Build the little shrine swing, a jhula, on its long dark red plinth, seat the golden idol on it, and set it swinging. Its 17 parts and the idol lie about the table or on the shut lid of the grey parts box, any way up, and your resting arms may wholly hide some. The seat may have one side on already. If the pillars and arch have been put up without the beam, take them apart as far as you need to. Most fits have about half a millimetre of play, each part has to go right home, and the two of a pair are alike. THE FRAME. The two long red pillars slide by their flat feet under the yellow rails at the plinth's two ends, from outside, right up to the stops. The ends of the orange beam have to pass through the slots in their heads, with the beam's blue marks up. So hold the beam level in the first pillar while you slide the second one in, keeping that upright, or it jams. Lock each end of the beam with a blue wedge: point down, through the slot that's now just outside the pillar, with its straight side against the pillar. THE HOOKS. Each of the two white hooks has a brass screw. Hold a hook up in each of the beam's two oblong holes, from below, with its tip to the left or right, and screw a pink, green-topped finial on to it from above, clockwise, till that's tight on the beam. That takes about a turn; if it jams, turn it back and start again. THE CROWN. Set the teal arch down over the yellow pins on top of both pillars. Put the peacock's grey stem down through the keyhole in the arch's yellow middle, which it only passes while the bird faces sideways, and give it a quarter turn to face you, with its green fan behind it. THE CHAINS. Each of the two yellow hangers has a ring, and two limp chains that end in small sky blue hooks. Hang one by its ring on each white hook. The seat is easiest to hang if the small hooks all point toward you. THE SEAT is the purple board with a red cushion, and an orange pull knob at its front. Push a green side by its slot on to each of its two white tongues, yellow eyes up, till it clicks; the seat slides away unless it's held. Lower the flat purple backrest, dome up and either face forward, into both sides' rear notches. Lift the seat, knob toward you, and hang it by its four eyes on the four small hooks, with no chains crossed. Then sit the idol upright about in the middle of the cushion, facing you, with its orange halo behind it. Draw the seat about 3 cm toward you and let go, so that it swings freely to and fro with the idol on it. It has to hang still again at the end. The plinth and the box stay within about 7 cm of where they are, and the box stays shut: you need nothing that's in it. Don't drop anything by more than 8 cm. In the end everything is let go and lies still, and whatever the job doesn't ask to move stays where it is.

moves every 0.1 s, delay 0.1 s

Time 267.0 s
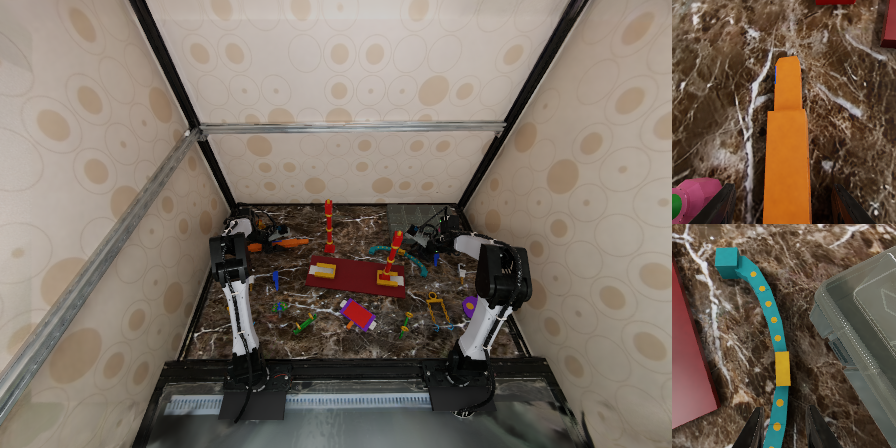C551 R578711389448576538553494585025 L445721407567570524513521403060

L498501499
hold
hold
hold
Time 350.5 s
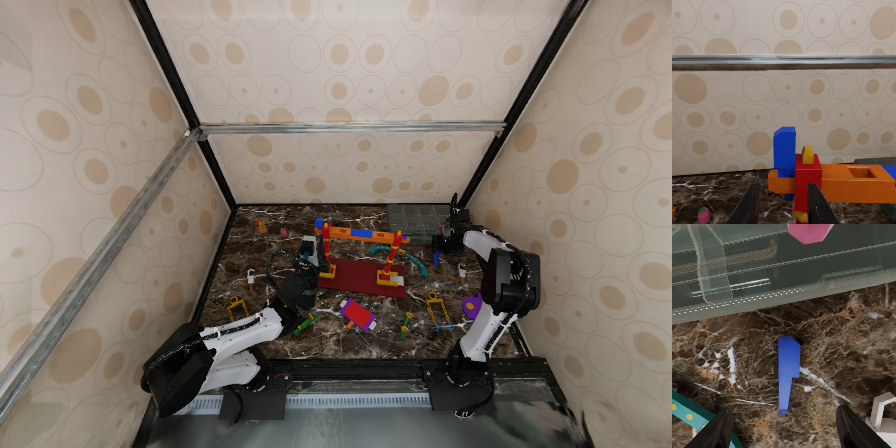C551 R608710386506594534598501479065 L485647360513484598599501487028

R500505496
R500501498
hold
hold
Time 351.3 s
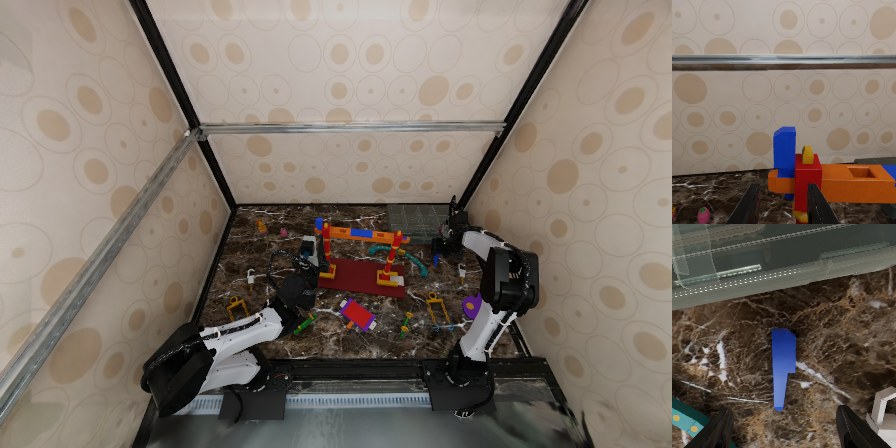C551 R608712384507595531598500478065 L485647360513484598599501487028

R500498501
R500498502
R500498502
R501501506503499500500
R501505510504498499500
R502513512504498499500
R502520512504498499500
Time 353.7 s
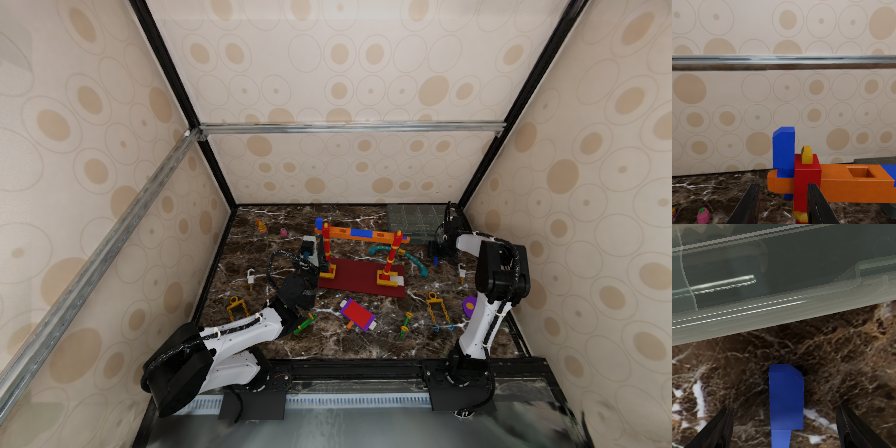C551 R609724389508594533598500478065 L486647360514484598599501486028

R500503499
hold
hold
hold
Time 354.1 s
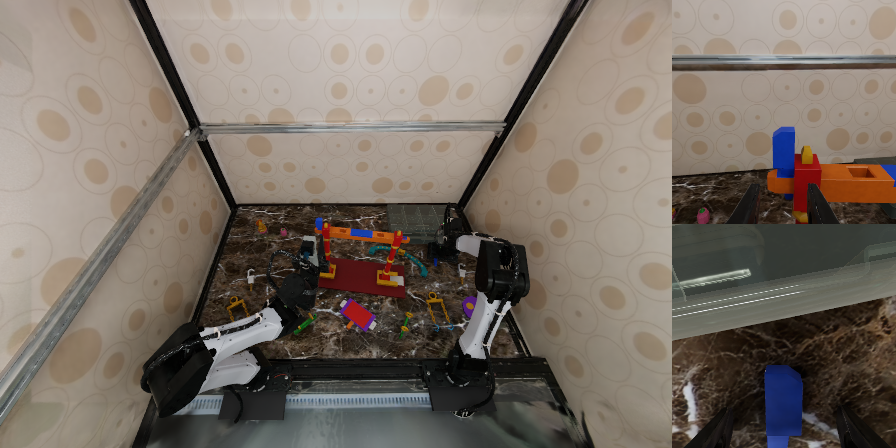C551 R609724389508594534598500478065 L486647360514484598599501486028

hold
R500499500
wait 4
R500499500500500501460
R500499500500500501460
R500499500500500500462
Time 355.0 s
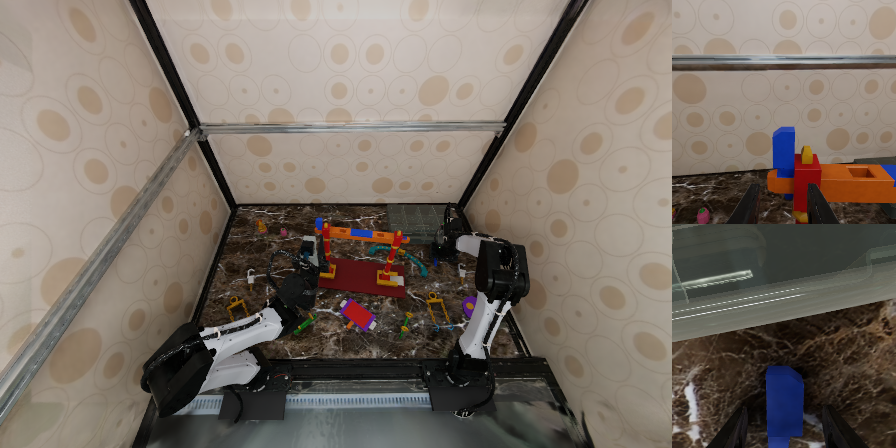C551 R609724389507594534598500479026 L486647360514484598599501486028

R501499500499500500483
R500499500499500500490
R500499500500500500490
R500499500500500500490
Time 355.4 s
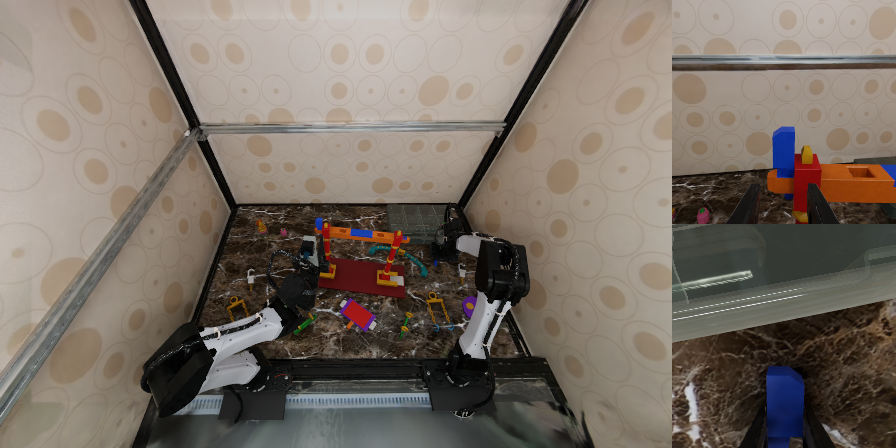C551 R609724389507594534598500479020 L486647360514484598599501486028

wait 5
R500490497
R499480495499500500490
R501473487
R502467483500501500490
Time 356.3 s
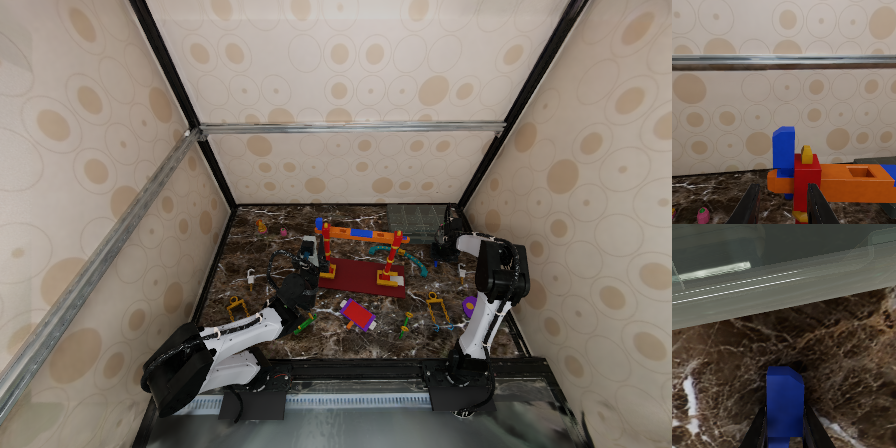C551 R609722386506595530598500479020 L486647360514484598599501486028

R506470482504502499490
R507481479505503499490
R506494478503503500490
R505498485504502500490
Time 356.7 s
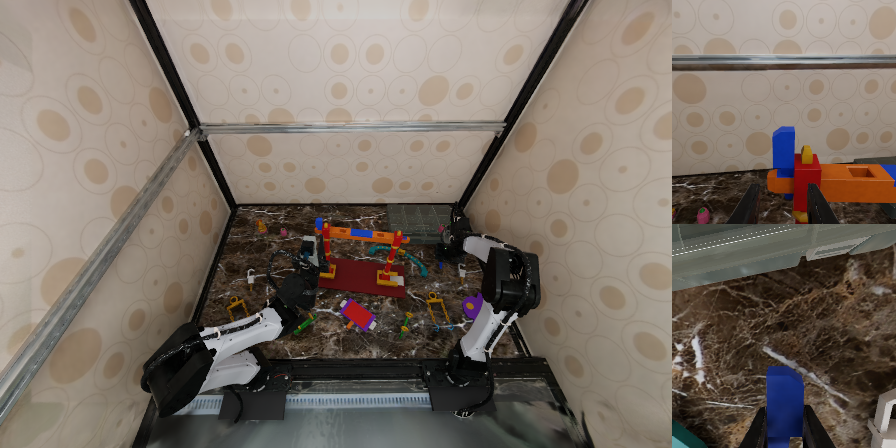C551 R611718379507595530597500476020 L486647360514484598599501486028

R503497495506501499490
R502496500507501499490
R502495503507500499490
R502496506507500499490
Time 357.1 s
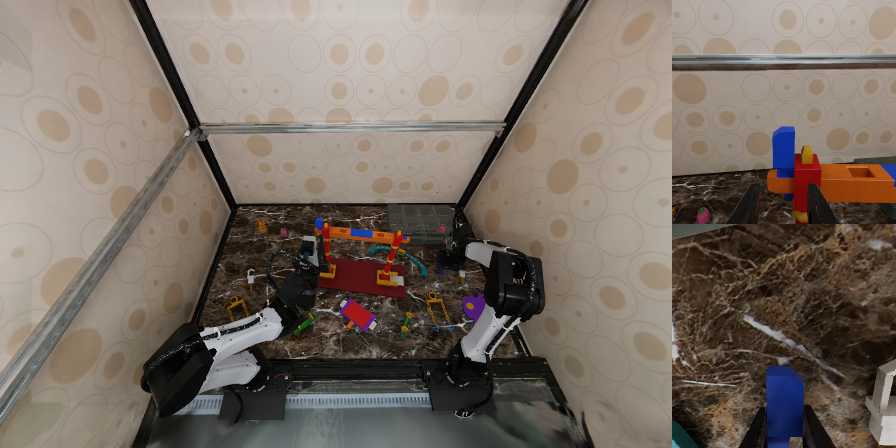C551 R611720375508595529597500475020 L486647360514484598599501486028

R502497508507500499490
R501497508506500499490
R500497506505500499490
R500497504504500499490
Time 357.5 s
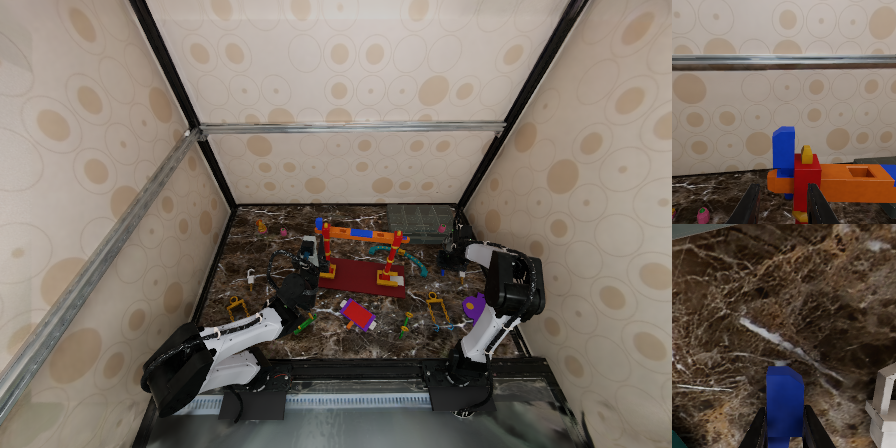C551 R612720376508595531597500475020 L486647360514484598599501486028

R500497503503500500490
R500497504503500500490
R500497504503500500490
R500497504503500500490
R500497504503500500490
R500497504503500500490
R500497503503500500490
R499498502
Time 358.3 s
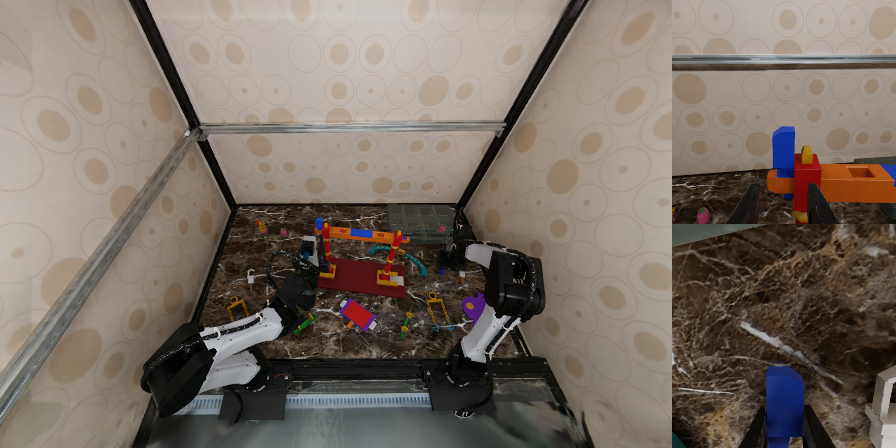C551 R612720376508594532597500475020 L486647360514484598599501486028

R499498501
R499496501
R499496501
R500497501
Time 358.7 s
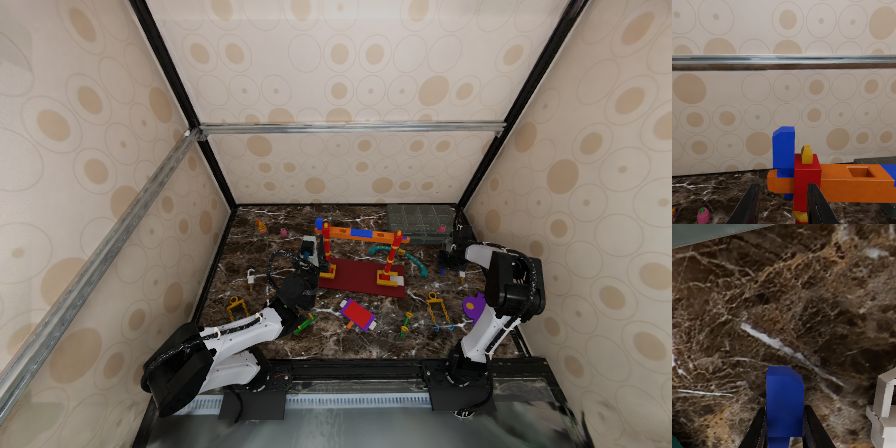C551 R612720376508594533597501475020 L486647360514484598599501486028

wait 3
R500504501
R500506502498499500490
R500509504497499501490
R500511504496499501490
R500514505495499501490
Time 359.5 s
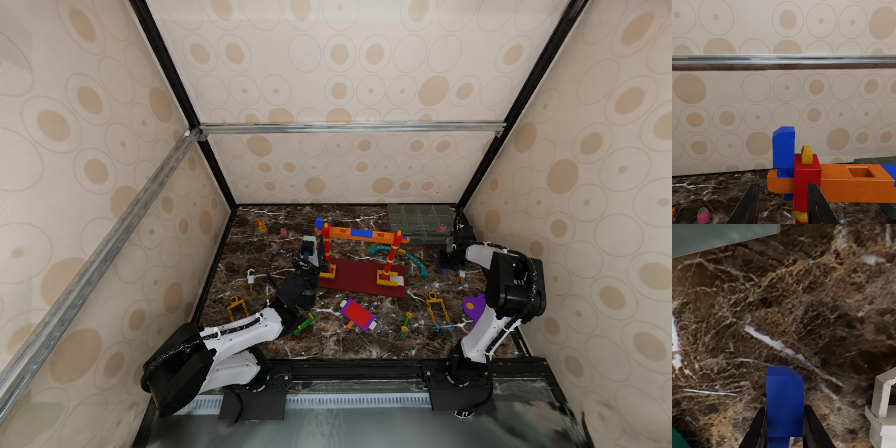C551 R612720377508594534597501475020 L486647360514484598599501486028

R501514503495499501490
R500515500495499501490
R500515497496499501490
R499516496496499500490
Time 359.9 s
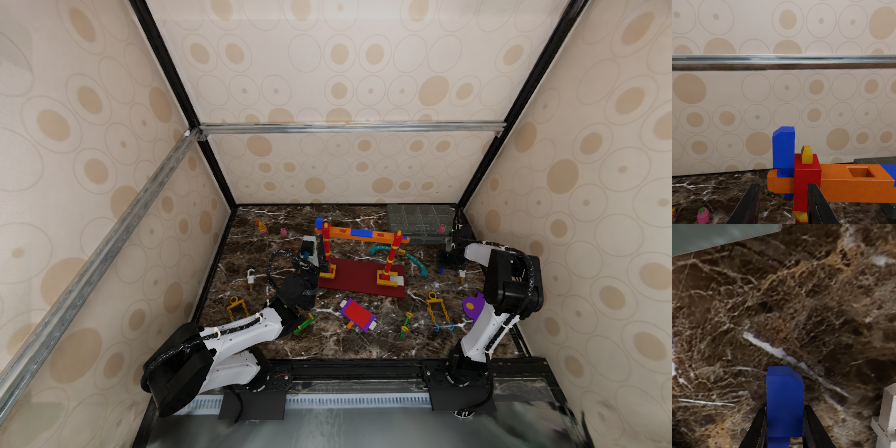C551 R612722378507594532597501475020 L486647360514484598599501486028

R499518495495499500490
R499518494495499500490
R499521494495499500490
R499521494495499500490
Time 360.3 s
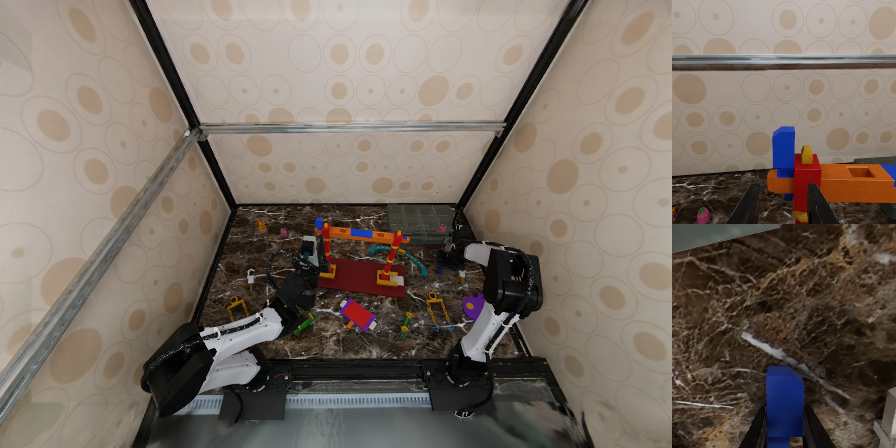C551 R612723377507594532597501475020 L486647360514484598599501486028

R499520494495499500490
R499518494495499500490
R499516494496499500490
R499515495496499500490
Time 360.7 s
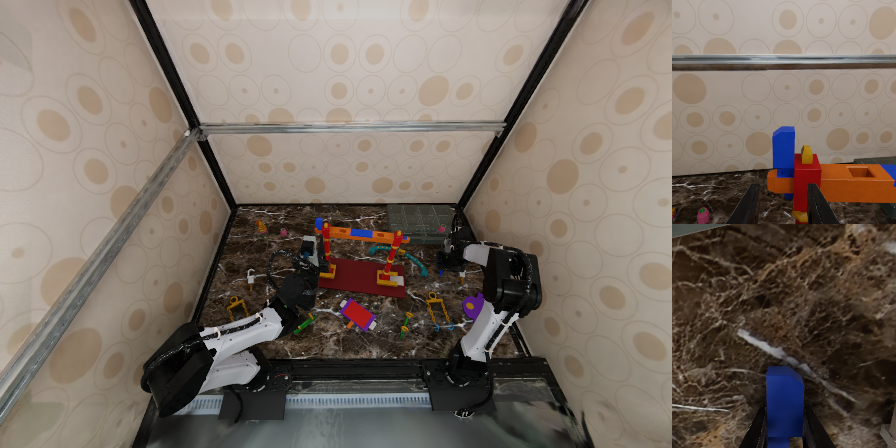C551 R612724377507595532597501475020 L486647360514484598599501486028

R499512495496499500490
R500500500500500500490
hold
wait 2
R500501500500500500514
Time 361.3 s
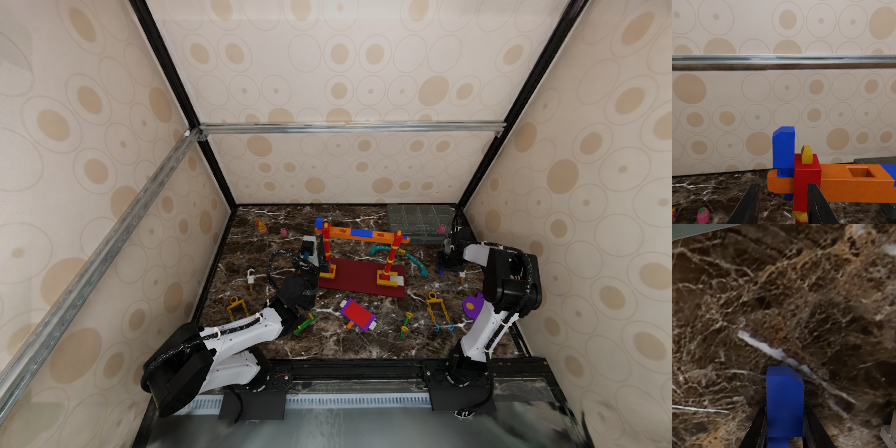C551 R612724377507595532597501475020 L486647360514484598599501486028

R500501500500500500512
R500501500500500500509
hold
R499501495498500500500
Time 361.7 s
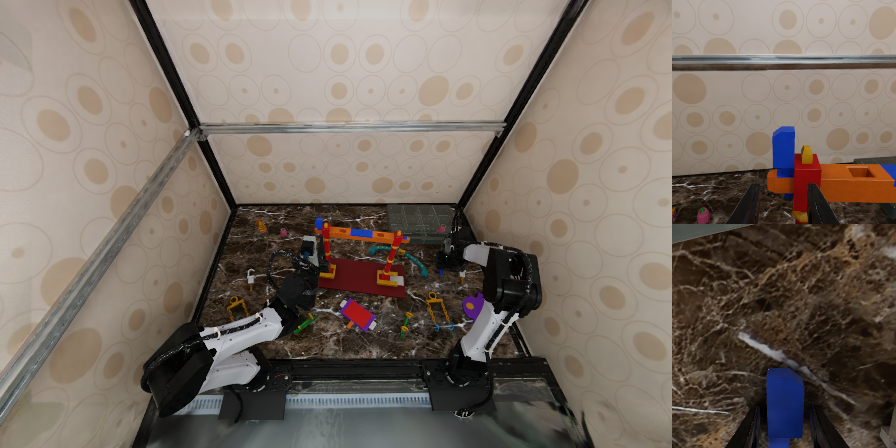C551 R612724377507594532597501475031 L486647360514484598599501486028

R498502491496500501500
R499494492496500501500
R499486494497500501500
R498476488497500501500
R497468485497500500500
R497465488499500500500
